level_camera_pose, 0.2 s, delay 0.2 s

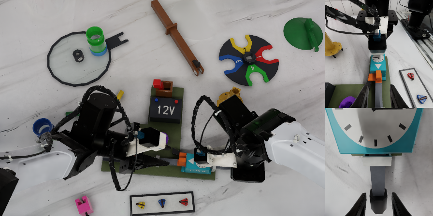R 197 820 214, 7 100 1, 8 -2 100, 37. L 11 770 226, 91 40 -8, -9 1 -100, 29. Camera 853, 1 91 41, 100 -1 0
R549705304507600501508498600037 L503692307591540492491501400029

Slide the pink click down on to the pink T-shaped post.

R549705303507600500508499600038 L503692307591540492491501400030
